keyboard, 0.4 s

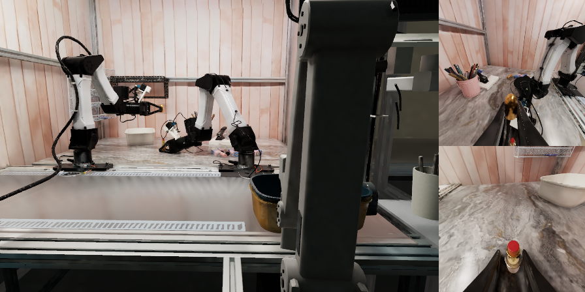R -274 263 1297, -92 31 22, 24 1 97, 36. L -285 69 1307, 99 4 16, 16 -4 -99, 19. Camera 278, 0 19 98, 100 0 0

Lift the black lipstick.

R> d12 r7 s3 z2 L> a31 f16 w45 k3 q12 j8 x19
